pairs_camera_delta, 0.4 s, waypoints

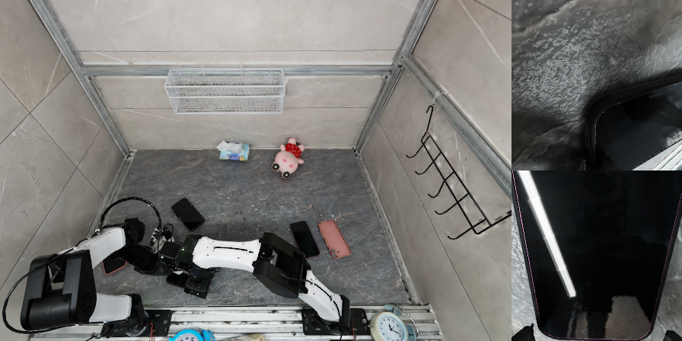R -165 366 811, 0 64 76, 26 -74 62, 78. L -307 350 835, 49 66 57, 84 -17 -52, 13. Camera 888, 0 -64 -77

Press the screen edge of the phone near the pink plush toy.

R: grip=+1 | L: position x=+0 y=+4 z=+7 rotation rx=+0.7 ry=-0.4 rz=+0.3 grip=+1
